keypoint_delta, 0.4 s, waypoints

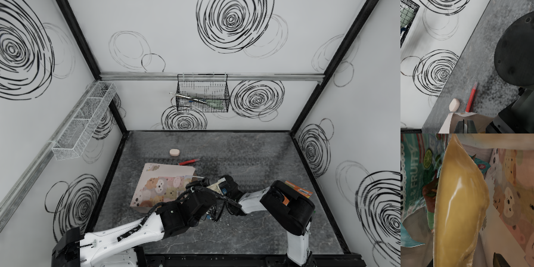R -42 765 346, -97 15 16, -19 -94 -29, 45. L 24 640 329, 28 39 88, 48 73 -48, 3. Camera 892, 0 74 67, 100 -1 0

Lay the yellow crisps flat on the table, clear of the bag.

R503511495503508495500516501 L499498501498497502503504498
